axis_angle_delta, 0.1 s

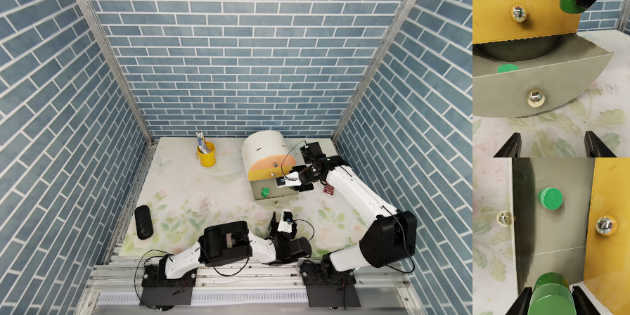R 317 -192 170, 29 27 -92, 92 19 35, 33. L 218 -152 63, 97 -13 -21, -13 -99 -1, 55. Camera -128 59 881, 64 -2 -77, -1 -100 1

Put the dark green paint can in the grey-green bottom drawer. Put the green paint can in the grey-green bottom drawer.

right position: 2.0 1.3 -2.0; rotation: -0.67 -0.12 -0.73 4.6; gripper: 1.8
left position: 0.1 0.3 0.2; rotation: -0.09 -0.69 0.71 2.1; gripper: 5.6
